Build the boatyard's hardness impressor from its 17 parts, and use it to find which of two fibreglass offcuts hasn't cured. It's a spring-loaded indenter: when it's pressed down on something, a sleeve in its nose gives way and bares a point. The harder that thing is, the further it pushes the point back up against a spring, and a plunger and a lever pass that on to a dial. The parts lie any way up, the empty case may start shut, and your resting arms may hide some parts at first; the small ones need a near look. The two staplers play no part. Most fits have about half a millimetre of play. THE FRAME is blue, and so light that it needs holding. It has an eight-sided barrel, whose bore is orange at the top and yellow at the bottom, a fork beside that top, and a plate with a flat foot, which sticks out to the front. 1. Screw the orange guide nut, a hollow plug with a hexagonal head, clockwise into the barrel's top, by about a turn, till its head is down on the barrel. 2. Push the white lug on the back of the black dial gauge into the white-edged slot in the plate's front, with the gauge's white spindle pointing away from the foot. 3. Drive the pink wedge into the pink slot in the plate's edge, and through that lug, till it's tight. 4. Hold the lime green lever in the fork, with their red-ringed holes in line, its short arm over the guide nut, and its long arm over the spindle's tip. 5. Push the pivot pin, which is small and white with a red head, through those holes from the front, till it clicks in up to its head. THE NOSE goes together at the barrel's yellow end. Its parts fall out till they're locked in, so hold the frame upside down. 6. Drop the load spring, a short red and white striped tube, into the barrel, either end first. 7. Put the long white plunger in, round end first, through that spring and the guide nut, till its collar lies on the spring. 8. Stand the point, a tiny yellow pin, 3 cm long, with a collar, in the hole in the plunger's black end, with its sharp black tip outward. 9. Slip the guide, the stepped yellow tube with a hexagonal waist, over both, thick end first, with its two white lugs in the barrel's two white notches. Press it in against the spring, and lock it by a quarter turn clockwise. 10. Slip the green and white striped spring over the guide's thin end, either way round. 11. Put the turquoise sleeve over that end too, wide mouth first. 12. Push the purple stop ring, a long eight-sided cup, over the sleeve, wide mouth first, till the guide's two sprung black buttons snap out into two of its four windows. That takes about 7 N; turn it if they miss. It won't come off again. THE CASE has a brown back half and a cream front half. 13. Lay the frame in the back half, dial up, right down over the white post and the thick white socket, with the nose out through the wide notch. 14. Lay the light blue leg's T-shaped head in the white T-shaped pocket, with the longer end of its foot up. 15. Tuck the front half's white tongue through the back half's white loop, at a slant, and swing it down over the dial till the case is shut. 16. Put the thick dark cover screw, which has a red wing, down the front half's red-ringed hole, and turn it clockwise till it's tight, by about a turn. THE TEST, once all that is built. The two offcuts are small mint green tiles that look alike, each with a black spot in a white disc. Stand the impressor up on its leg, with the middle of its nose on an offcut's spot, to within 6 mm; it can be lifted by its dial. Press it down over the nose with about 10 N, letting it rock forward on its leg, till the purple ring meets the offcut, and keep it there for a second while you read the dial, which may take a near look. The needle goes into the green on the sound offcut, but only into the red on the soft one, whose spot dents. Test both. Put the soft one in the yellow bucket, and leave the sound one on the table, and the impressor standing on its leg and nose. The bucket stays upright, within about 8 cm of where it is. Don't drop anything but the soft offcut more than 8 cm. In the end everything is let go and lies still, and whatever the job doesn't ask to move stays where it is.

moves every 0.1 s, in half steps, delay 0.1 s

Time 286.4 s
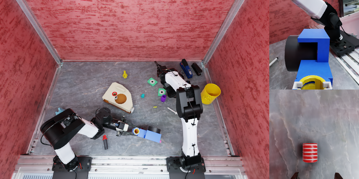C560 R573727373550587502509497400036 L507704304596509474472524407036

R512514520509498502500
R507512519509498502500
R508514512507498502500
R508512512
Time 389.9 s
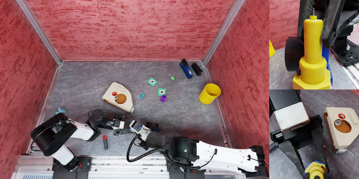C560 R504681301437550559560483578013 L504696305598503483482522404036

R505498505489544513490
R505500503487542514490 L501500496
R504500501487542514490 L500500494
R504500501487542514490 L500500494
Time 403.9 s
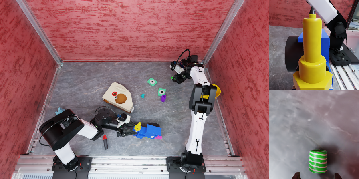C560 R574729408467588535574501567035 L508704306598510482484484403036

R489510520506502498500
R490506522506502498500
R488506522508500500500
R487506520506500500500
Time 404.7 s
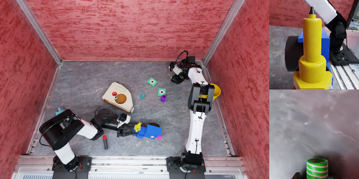C560 R573733409468588536575501566035 L508704306598510482484484403036

R491494513
R493494512
R495496510
R498496507
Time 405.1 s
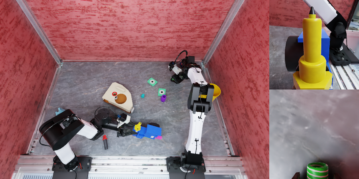C560 R572733410468587537575500566035 L508704306598510482484484403036

R502496506
R502494506
R501494504
R501496502
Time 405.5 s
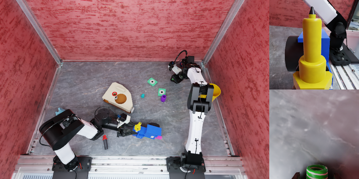C560 R572733411468587538575499566035 L508704306598510482484484403036

hold
hold
R499500498500500500466
R501500498500500500466
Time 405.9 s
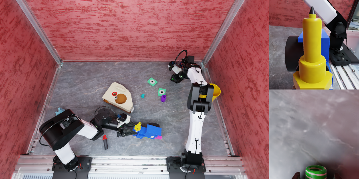C560 R572733411468587538575499566028 L508704306598510482484484403036

R501500498500500500480
R501500498500500500480
R501500498500500500480
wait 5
R501484498
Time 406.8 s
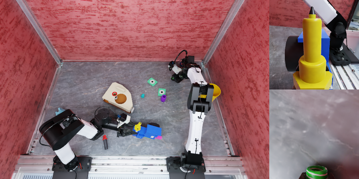C560 R572733411468587538575499566021 L508704306598510482484484403036

R504468499
R518434489
R532400482
R537368469
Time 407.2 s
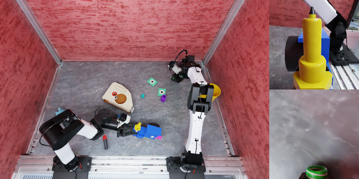C560 R572731410468587536575501566021 L508704306598510482484484403036

R539342455505498496490
R523362464508498498490
R482368457507492496490
R447382446502486493490
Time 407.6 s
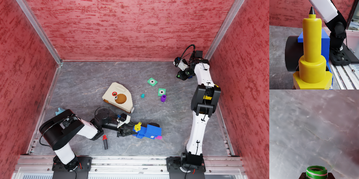C560 R578716405469588536576500565021 L508704306598510482484484403036

R432400436498486492490
R421412435497484490490
R426424438497486490490
R439434438497490490490
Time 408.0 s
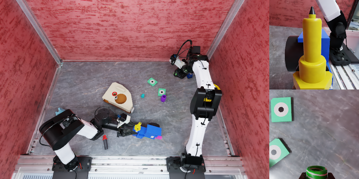C560 R567703398469589534571498571021 L508704306598510482484484403036

R446440436497492490490
R448440434499492490490
R447436432499492490490
R447434432502492491490
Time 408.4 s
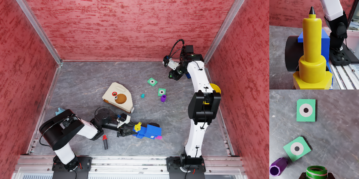C560 R557697389471591530566496575021 L508704306598510482484484403036

R451436431502492491490
R456440425501494489490
R457442423501494489490
R460446420499494490490
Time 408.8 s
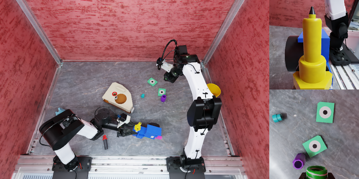C560 R548690379473592528561494579021 L508704306598510482484484403036

R464448417501492489490
R470450415501492489490
R473452412501492489490
R477452411501492489490
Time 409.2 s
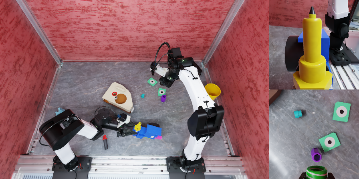C560 R541684367476593526555491583021 L508704306598510482484484403036

R480456410503492489490
R484460409503492489490
R488462406502492487490
R494462406503492489490
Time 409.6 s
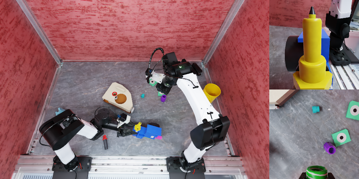C560 R536679354478594526549488586021 L508704306598510482484484403036

R498466405502492487490
R504470403504492486490
R507474409504490486490
R512480418504492486490
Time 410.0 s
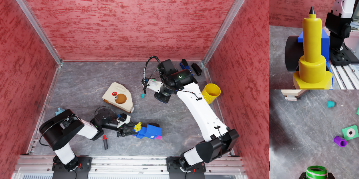C560 R533675340482595526542484589021 L508704306598510482484484403036

R514482434505494488490
R514488446506492486490
R514490454506488486490
R514492461506488486490
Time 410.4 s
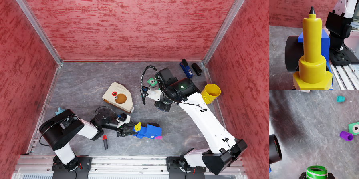C560 R533673330485595527535480592021 L508704306598510482484484403036

R513492467507488488490
R513492471507490490490
R511490474507490490490
R508492477508484485490
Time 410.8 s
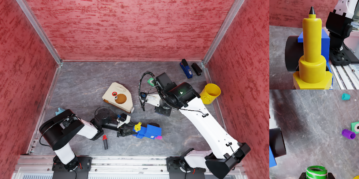C560 R533674325488595527529477593021 L508704306598510482484484403036

R505494480512478482490
R505498482511476480490
R509494489510482485490
R511490495507490490490
